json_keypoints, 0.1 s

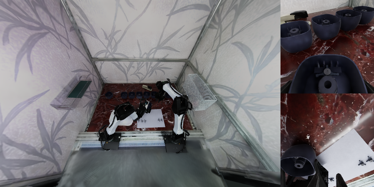R 358 -167 125, -12 10 -99, -65 -76 0, 23. L 349 -57 42, 82 -47 -31, -50 -86 -2, 93. Camera -140 32 867, 63 0 -78, 3 -100 2
{"right": {"points": [372.2, -179.2, 243.8, 371.9, -151.3, 125.2, 344.3, -183.6, 125.3]}, "left": {"points": [249.7, -0.5, 79.5, 320.2, -106.4, 41.6, 377.2, -8.4, 43.3]}}

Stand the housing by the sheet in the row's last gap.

{"right": {"points": [372.3, -179.2, 243.9, 371.9, -151.4, 125.2, 344.4, -183.5, 125.3]}, "left": {"points": [249.9, -0.5, 79.6, 320.8, -105.9, 41.7, 377.2, -8.3, 43.5]}}
